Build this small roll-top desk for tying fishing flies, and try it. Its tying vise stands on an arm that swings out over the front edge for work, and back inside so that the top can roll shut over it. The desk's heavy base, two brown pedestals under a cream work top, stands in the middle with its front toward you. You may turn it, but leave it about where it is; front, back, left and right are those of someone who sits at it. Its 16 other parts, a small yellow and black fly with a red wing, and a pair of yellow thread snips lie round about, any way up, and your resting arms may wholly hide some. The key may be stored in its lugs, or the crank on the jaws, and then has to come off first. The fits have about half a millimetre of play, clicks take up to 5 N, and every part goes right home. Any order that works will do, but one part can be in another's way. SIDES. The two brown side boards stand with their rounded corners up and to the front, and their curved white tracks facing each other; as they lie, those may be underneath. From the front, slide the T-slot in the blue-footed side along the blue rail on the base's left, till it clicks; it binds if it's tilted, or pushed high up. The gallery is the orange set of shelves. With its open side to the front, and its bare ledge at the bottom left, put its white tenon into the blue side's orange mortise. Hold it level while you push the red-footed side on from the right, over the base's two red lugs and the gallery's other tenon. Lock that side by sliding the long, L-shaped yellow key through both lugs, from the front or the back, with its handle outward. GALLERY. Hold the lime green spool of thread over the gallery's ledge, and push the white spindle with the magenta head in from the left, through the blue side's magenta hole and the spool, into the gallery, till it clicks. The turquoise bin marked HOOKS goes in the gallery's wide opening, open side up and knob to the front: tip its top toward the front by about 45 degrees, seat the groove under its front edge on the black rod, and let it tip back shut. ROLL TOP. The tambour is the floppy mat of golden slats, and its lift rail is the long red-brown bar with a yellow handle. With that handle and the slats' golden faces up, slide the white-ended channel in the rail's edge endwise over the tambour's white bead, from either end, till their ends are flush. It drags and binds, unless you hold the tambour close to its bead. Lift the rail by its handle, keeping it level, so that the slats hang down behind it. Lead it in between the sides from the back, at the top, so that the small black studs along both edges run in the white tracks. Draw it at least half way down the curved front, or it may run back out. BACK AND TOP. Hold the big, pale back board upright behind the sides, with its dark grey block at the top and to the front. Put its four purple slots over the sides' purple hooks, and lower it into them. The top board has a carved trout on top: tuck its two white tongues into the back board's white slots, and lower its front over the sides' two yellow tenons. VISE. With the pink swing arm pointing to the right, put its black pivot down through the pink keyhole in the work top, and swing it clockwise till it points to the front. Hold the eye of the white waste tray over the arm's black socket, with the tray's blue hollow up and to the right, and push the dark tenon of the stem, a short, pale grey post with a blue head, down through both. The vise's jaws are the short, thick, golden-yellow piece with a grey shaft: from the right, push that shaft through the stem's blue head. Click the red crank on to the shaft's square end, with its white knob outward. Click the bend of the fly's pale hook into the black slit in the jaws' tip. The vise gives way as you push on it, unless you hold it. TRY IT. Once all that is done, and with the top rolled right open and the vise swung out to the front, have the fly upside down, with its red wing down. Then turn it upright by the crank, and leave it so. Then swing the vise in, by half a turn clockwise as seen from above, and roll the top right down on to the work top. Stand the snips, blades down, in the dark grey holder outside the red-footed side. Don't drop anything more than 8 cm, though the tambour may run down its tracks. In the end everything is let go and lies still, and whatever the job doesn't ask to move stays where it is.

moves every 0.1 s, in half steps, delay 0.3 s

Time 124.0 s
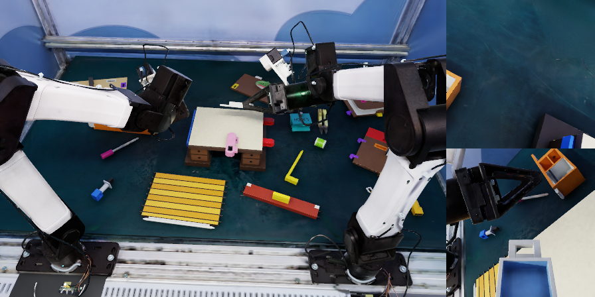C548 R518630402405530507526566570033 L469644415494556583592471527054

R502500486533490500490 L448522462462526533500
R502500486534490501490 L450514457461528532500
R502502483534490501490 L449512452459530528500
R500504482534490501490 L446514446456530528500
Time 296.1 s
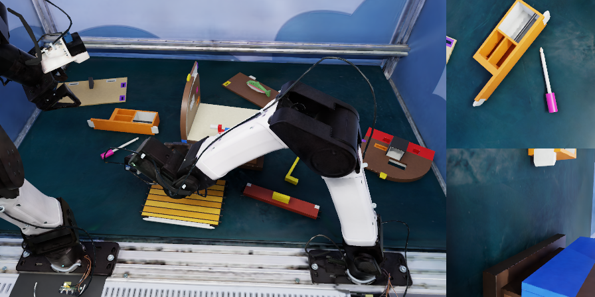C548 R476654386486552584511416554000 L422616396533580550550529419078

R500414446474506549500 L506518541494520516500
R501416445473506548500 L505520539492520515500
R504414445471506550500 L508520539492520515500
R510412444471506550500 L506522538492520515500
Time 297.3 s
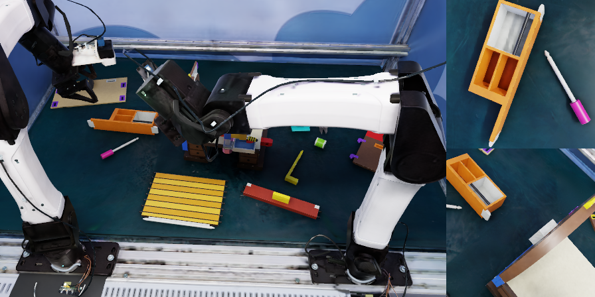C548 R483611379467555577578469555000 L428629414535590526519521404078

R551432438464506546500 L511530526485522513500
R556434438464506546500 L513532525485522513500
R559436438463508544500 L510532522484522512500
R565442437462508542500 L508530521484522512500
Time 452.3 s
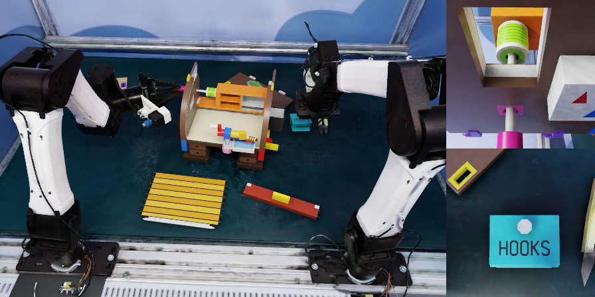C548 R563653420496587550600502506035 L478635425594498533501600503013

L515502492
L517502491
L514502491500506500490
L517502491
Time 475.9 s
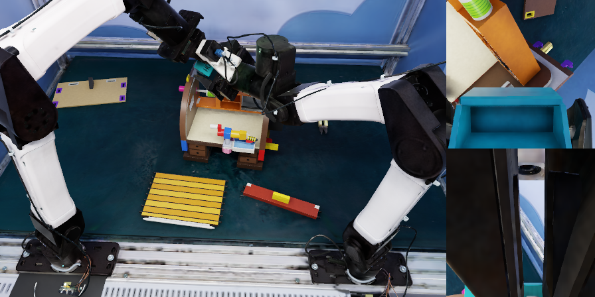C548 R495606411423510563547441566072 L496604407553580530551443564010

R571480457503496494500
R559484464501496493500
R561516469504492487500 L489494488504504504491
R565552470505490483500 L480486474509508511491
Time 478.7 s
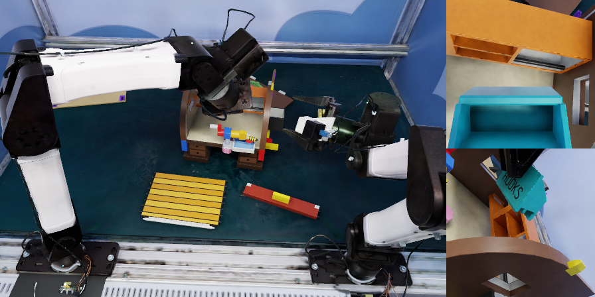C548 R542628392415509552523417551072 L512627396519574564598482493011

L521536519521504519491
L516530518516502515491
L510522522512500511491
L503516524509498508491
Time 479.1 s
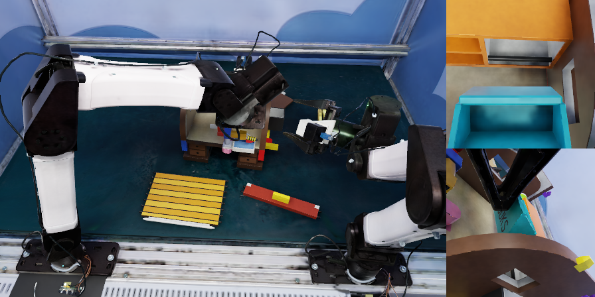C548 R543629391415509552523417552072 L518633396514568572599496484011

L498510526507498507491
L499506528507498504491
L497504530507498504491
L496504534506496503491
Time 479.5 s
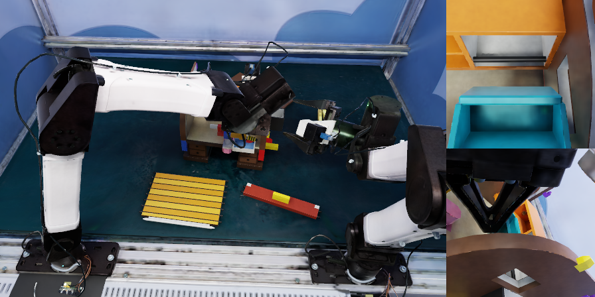C548 R543629391415509552523417552072 L521638398513567573598501482011

L496506531506496503491
L496504526506498503491
L494502519506498503491
L494502516
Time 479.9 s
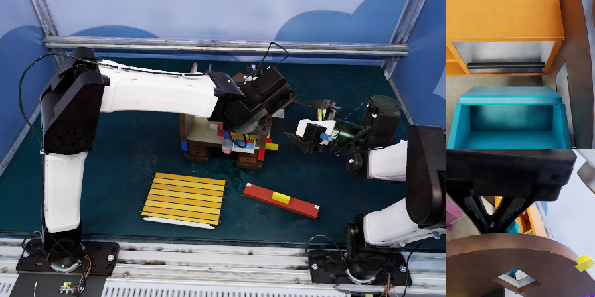C548 R543629391415509552523418552072 L521638400513566574598501482011

L492504515
L492504515
L491504513
L492504509
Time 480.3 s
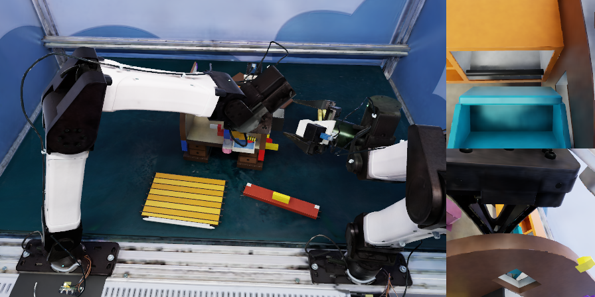C548 R543629391415509552523418552072 L522638401513566574598501482011

L493504505
L494506500
L496506499
L497506497
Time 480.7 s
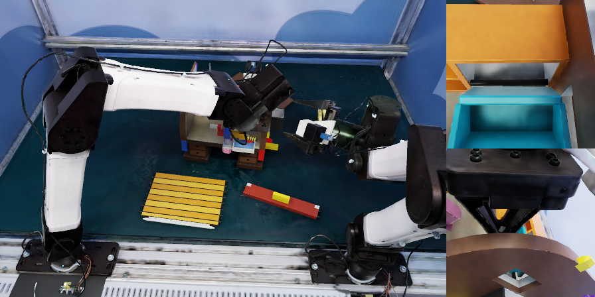C548 R543629391415509552523418552072 L521638402512564576599501483011

L497506497
L497506497
L497506497
L499504499
hold
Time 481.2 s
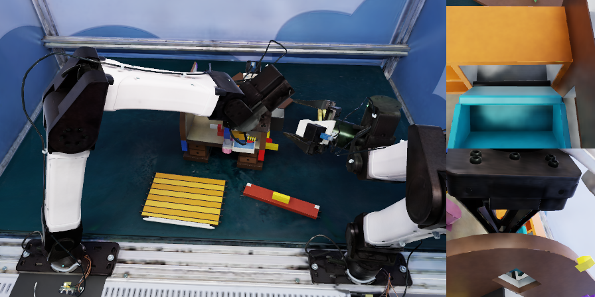C548 R543629391415509552523418552072 L521638403512564576599502483011

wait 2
L501500501
L503500503499498501491
L503500506
L505496507
L505488510
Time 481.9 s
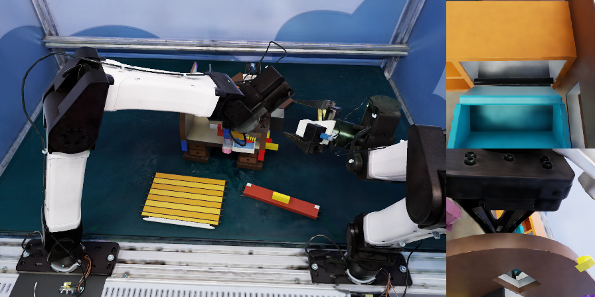C548 R543629391415509552523418552072 L521639402511564576599503483011

L503486511
L503486511
L506486511
L506486511
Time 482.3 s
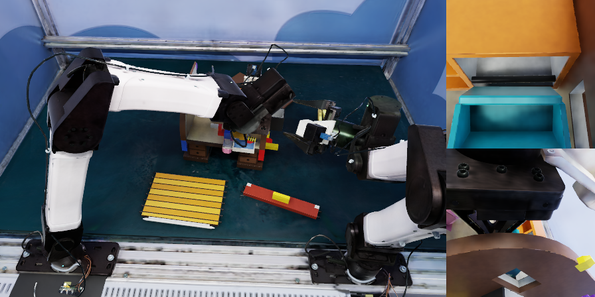C548 R543629391415509552523418552072 L521640403510565575599504484011

L508484510
L506484511
L508484512
L506484511
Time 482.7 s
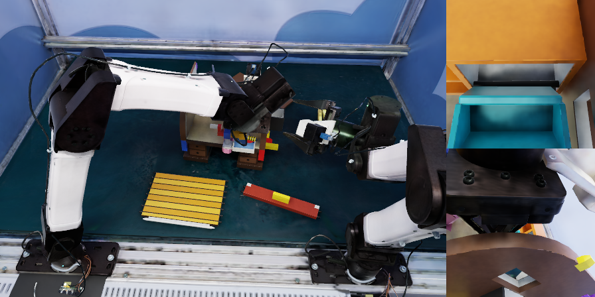C548 R543629391415509552523418552072 L521641404509565575599504484011

L505486510
L505486507
L505486507
L505488507
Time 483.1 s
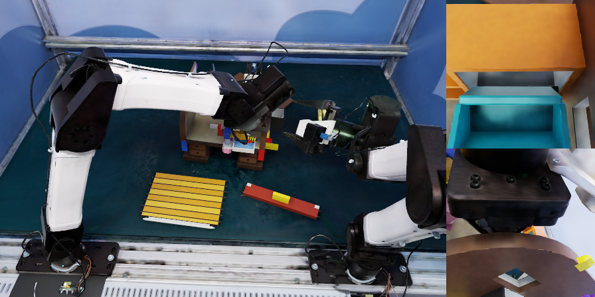C548 R543629391415509552523418552072 L521640405509565576599504485011

L504488504
L504494501
L504496498
L504498498
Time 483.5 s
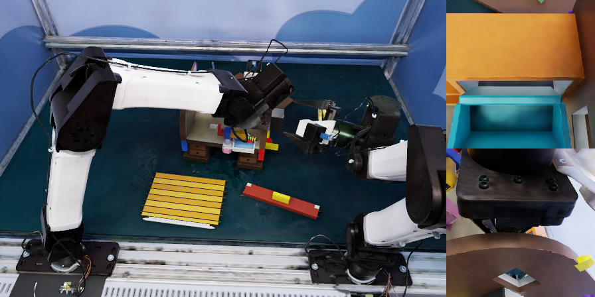C548 R543629391415509552523418552072 L521639406509564576599504485011

L504500498
hold
hold
hold
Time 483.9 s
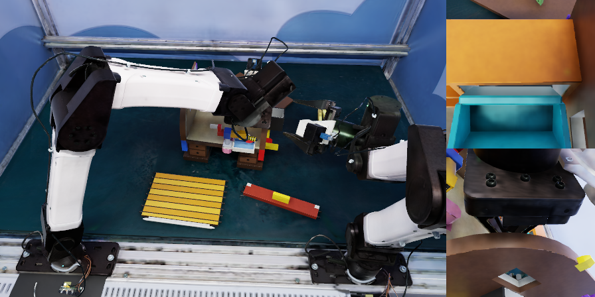C548 R543629391415509552523418552072 L521639406509565576599504485011

L504500498
L506500497
L506498497
L504498496
L504498498
L501500501
L502500504
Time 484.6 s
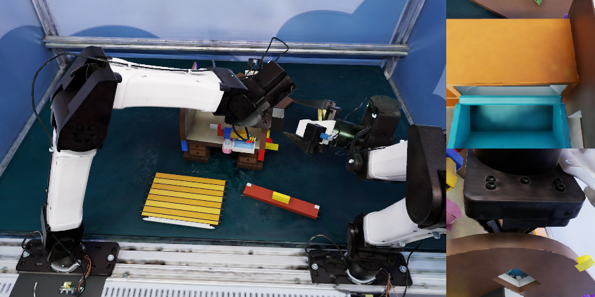C548 R543629391415509552523418552072 L522639406510565576599503484011

L502502504
L502500507
L502500507
L500500508
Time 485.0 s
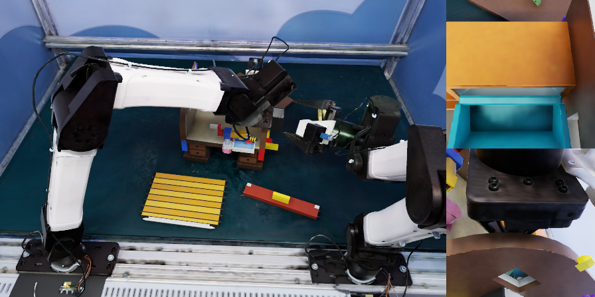C548 R543629391415509552523418552072 L522639406510565576599503484011

L500500508
L502500507
L502498504
hold
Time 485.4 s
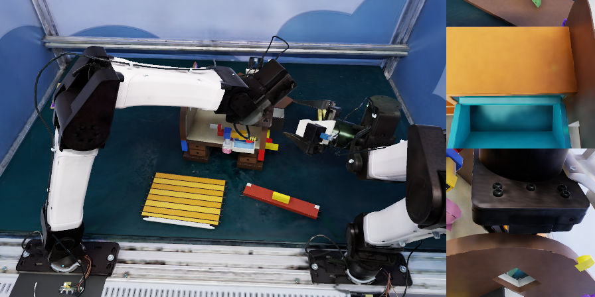C548 R543629391415509552523418552072 L522639407510565575599503484011

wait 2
L500498503
L500500503
L502498507
L503496511503500497491
L505500512
L505504510
L497520500496500502491
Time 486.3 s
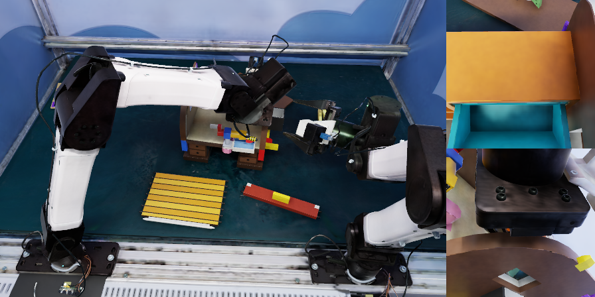C548 R543629391415509552523418552072 L522639408510565575599503484011

L491530495490500508491
L488528492490500508491
L488524492488500508491
L490518491486500506491
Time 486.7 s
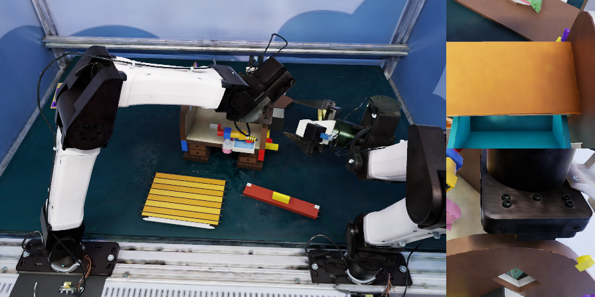C548 R543629391415509552523418552072 L523640409510565575599503484011

L490518491482500508491
L490518491482500508491
L490518491482500508491
L488518489482498508491
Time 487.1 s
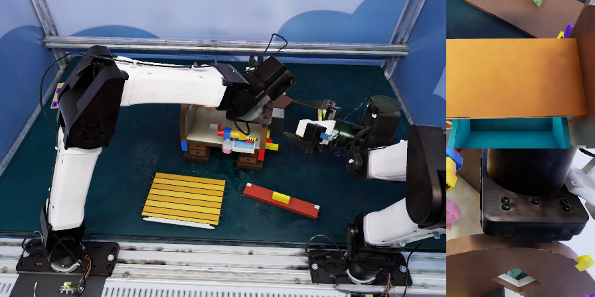C548 R543629391415509552523418552072 L522640410510567574599504484011

L488518489482498508491
L488518489481498507491
L487518488481500507491
L487518488481500507491
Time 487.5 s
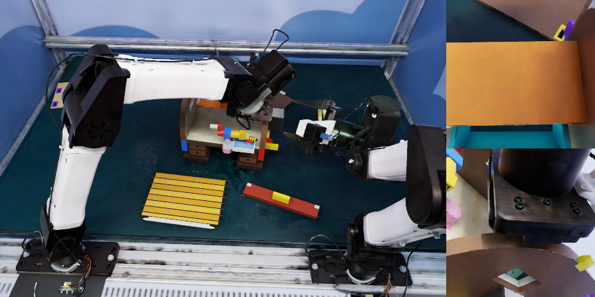C548 R543629391415509552523418552072 L523640410509572569598504483011

L487518488481498507491
L488518486481498509491
L487518488481498509491
L487518488481498509491
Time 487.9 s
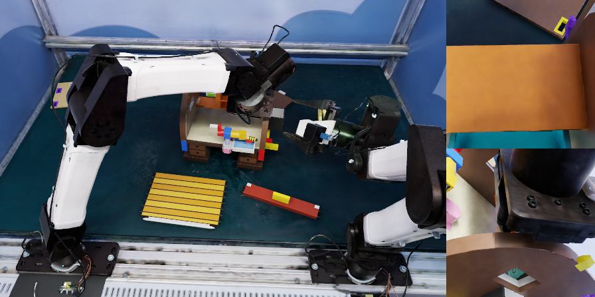C548 R543629391415509552523418552072 L523639410509575565598503483011

L487518488479498508491
L485518487479498508491
L488516489482498508491
L490514491485498505491
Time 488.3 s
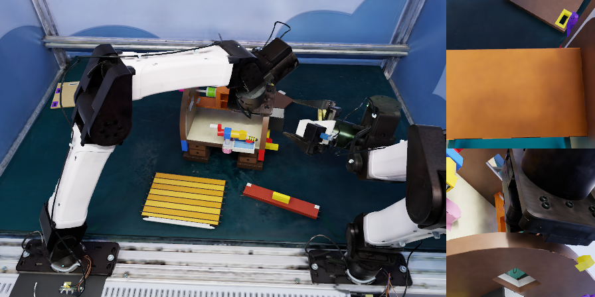C548 R543629391415509552523418552072 L523639411507579560598504482011

L493512493488498505491
L494510497489498503491
L496510499492496503491
L499508501494496500491
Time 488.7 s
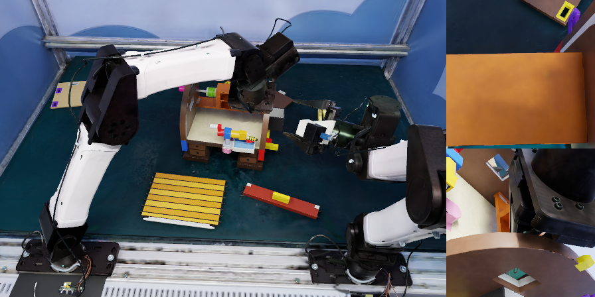C548 R543629391415509552523418552072 L523639411507583555598504482011

L497508500
L497508500
L497508500
L497508500
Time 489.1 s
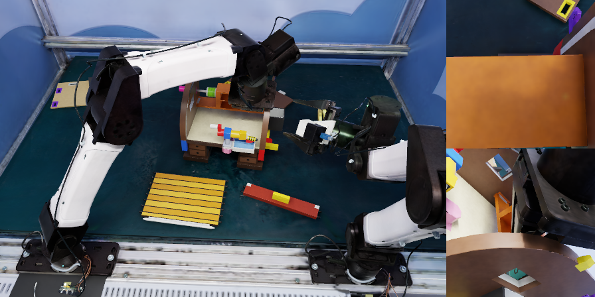C548 R543629391415509552523418552072 L523639411506584553598504482011

L497508500
L497508500
L499506499
hold
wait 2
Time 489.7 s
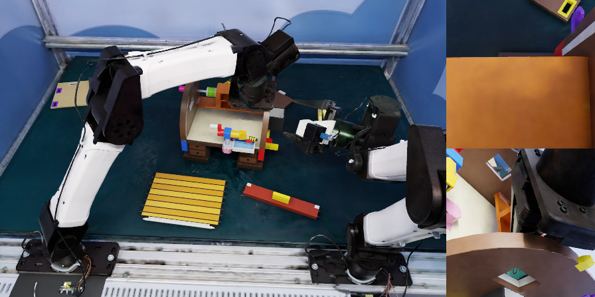C548 R543629391415509552523418552072 L523639411506585553599503483011

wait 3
L499502499499500501514
L499502499499500501510
L499502499499502501508
hold
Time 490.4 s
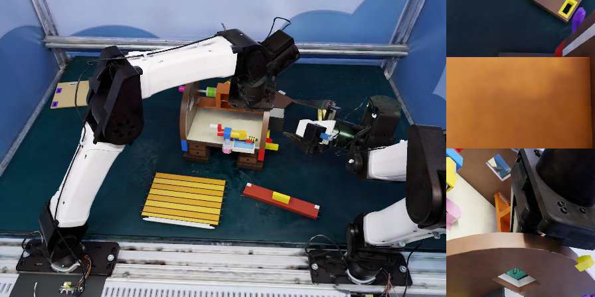C548 R543629391415509552523418552072 L523640411506585553599503484011

hold
hold
hold
hold
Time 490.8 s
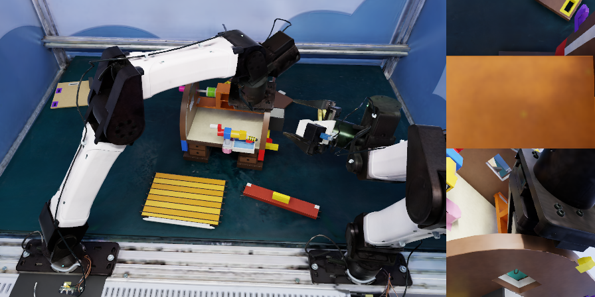C548 R543629391415509552523418552072 L523640411506585552599503484021

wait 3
R516502515493502496500 L498474485
R534504531484504491500 L494450471
R546504542478504488500 L494426456
R547504543475502489500 L495406452
R540520531471498490500 L487396443
R532526521470496492500 L476392438506498497500
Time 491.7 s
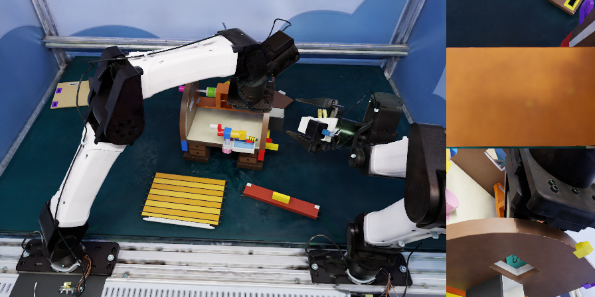C548 R546629395417513554522419554072 L521639410504586551598505483021

R525520511476494494500 L458412427506498497500
R519512506480494495500 L448432421508498497500
R516508503484496497500 L445452415511500497500
R513504504487496496500 L468482420515502495500
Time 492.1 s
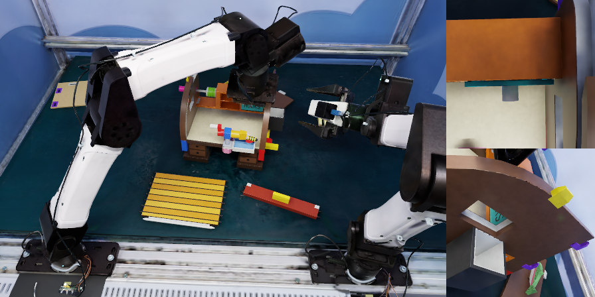C548 R553630402420524555519424562072 L521628403506586550598504481021

R512502505489496498500 L496506427517502491500
R513500506491498498500 L514524431518502489500
R510498504493498499500 L517516454516500488500
R510498504494498497500 L521514459518500486500
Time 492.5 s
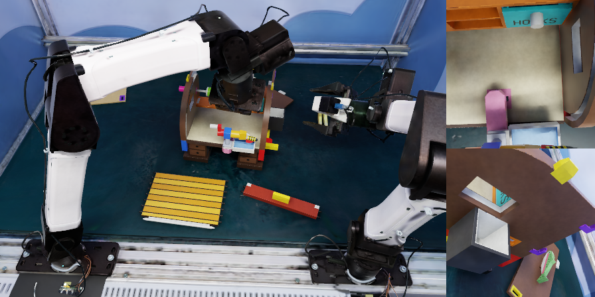C548 R556632404420531552517429568072 L513624388506586551597506478021

R512496508494500497500 L525512461520500483500
R515496511 L526520451520500483500
R513496506 L525512458519500485500
R512496505496500499500 L525514458518500484500
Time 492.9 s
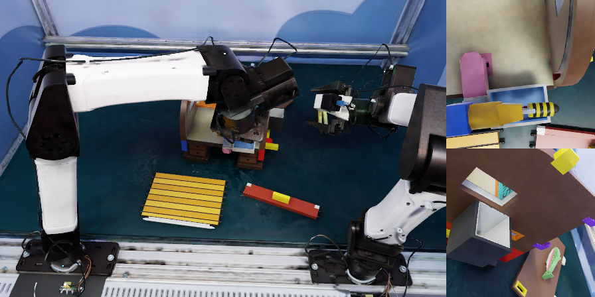C548 R557633405420533550516431571072 L515632378509584554596507473021

R510494507 L523516459518498484500
R510494509494500497500 L523526448519500485500
R510496507 L520514456516500485500
R510496507 L523518456516500485500
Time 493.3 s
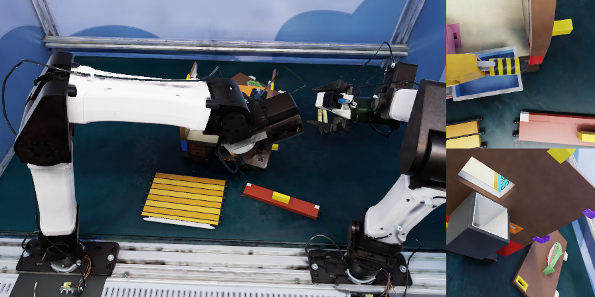C548 R559633406421535550516432572072 L519639370513581557595507470021

R510496504 L526524459518500486500
R510496507496500499500 L527538452519500488500
R509494505 L522534461517500491500
R509492505 L528540472514498494500
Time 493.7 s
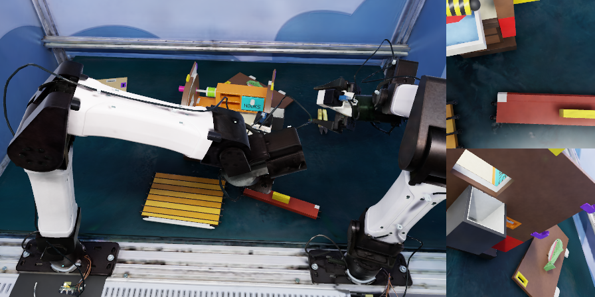C548 R560633407421537549515434573072 L522644361518578560594505466021

R507494504 L532536486512498492500
R509494505497500500500 L536536487512498492500
R507494504 L529526489511498494500
R507494504 L529518491511498494500
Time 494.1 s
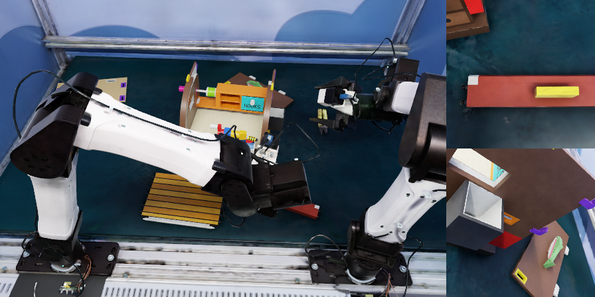C548 R560633408422538549515434574072 L527650354522574564593504463021

R506492503 L528510499510496492500
R506492503 L531504504510496492500
R507492504499500499500 L529502504508496494500
R507492504 L526500504508498494500
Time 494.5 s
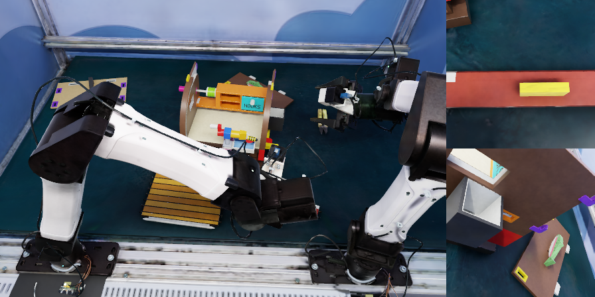C548 R561633408422538549515435574072 L530655352523573565592505462021

R504494504 L523502505507498495500
L522504506508498497500
R500502500 L522504506508498497500
L517500505508498497500
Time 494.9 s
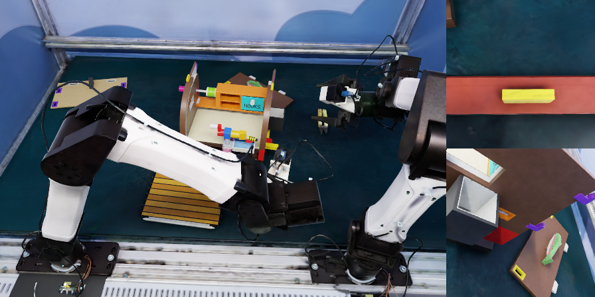C548 R562632409422539549514434574072 L533657353524572565593503462021

L510498504508498497500
L509494502507498498500
L507494504507498498500
L507494504507498498500
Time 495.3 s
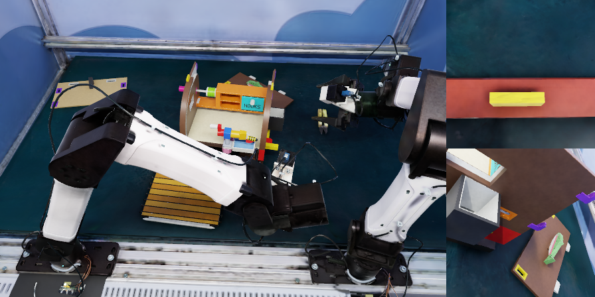C548 R562633409422539549514435575072 L535658353524572565593503462021

L503498503508498500500
L503498503506498500500
L502498504
L503496500
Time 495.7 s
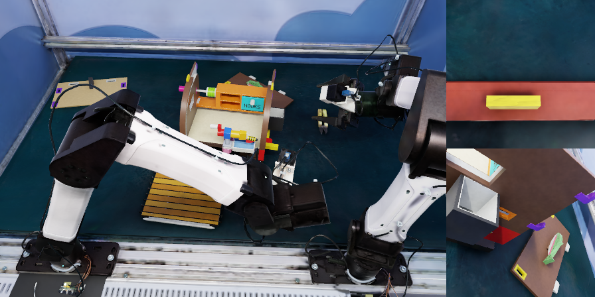C548 R562633409422539549514435575072 L536658353524571566593503463021

hold
hold
hold
hold
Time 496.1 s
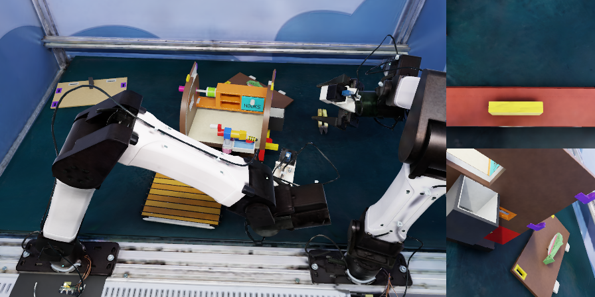C548 R562633409422539549514435575072 L536657354524570568593503464021

R516488488491514498500 L500502497500500500540
R531474474483526495500 L501500496500502500540
R543460461478538494500 L500500494500502500521
R543452453476542494500 L498502496
